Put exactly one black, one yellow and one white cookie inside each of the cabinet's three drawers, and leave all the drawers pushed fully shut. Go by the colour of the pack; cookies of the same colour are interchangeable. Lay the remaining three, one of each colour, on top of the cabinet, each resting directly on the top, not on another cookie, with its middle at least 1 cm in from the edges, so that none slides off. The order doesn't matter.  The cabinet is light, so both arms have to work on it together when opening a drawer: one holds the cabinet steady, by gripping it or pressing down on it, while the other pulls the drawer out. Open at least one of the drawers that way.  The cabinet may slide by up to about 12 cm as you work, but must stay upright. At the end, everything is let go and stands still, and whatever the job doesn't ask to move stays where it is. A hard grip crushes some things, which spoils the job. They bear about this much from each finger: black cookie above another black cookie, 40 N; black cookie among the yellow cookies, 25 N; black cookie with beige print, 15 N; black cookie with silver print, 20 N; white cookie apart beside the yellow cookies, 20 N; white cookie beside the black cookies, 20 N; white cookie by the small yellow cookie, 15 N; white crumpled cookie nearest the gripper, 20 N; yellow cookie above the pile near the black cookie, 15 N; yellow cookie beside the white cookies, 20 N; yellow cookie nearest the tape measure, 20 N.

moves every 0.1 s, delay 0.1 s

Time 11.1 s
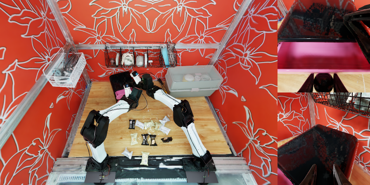C550 R479668419423526559560498580031 L479681386473557578594498534031

R508579489479500486500 L516497439501495497500
R507578489479500486500 L516498438501496498500
R508578490479500486500 L513500445500497499500
R507578490479500486500 L511502453499498499500
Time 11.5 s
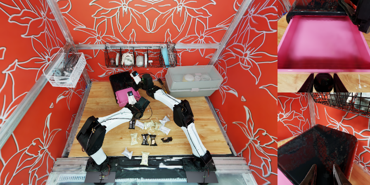C550 R480668419423526559560498580031 L485681371472557578594498535031

R504547494488500492500 L506502470498499500500
R499515499497500498500 L502502482498500500500
R499498499497500498500 L500502490497501500521
R499483499497500498500 L499502492497501500521
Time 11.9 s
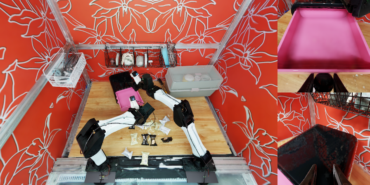C550 R480668419423526559560499580031 L487682365472557577594498535038

R499484499497500498500 L498501492498501500513
R498484501 L496500493
R498487502 L495500493
R497488503504500502500 L495499494
